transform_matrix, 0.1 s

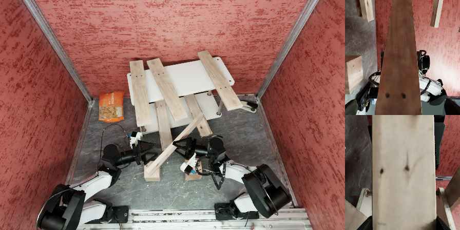R 254 -30 213, 23 97 -2, 2 1 100, 63. L 237 71 217, 23 -97 -1, 2 0 100, 93. Camera -99 -18 1005, 56 0 -83, -3 -100 -2
right matrix: -0.973 0.023 0.228 0.254 0.228 0.014 0.974 -0.030 0.019 1.000 -0.019 0.213; gripper: 0.063
left matrix: 0.972 0.018 0.233 0.237 0.233 -0.002 -0.972 0.071 -0.017 1.000 -0.006 0.217; gripper: 0.093

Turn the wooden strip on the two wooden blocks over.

right matrix: -0.972 0.027 0.232 0.254 0.232 0.014 0.973 -0.031 0.023 1.000 -0.020 0.214; gripper: 0.046
